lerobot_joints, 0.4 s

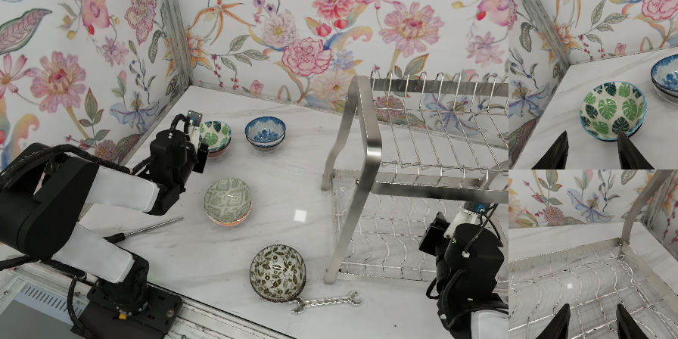R joints 15 70 13 38 21 7, 337 -277 126, 94 -10 -31, -11 -99 0, 44. L joints -3 78 19 42 -18 12, 372 334 139, 93 25 -28, 16 -94 -29, 47. Camera -130 -29 717, 60 24 -76, 34 -94 -2
{"right_j1.pos": 15.2, "right_j2.pos": 69.5, "right_j3.pos": 12.6, "right_j4.pos": 38.0, "right_j5.pos": 20.8, "right_j6.pos": 6.9, "right_grip.pos": 46, "left_j1.pos": -3.5, "left_j2.pos": 78.0, "left_j3.pos": 18.8, "left_j4.pos": 42.2, "left_j5.pos": -17.6, "left_j6.pos": 11.8, "left_grip.pos": 50}

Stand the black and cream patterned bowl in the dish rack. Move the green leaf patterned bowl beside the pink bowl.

{"right_j1.pos": 29.7, "right_j2.pos": 57.2, "right_j3.pos": 12.6, "right_j4.pos": 18.8, "right_j5.pos": 33.3, "right_j6.pos": 20.4, "right_grip.pos": 40, "left_j1.pos": -3.6, "left_j2.pos": 76.6, "left_j3.pos": 31.5, "left_j4.pos": 15.7, "left_j5.pos": -12.5, "left_j6.pos": 14.7, "left_grip.pos": 41}
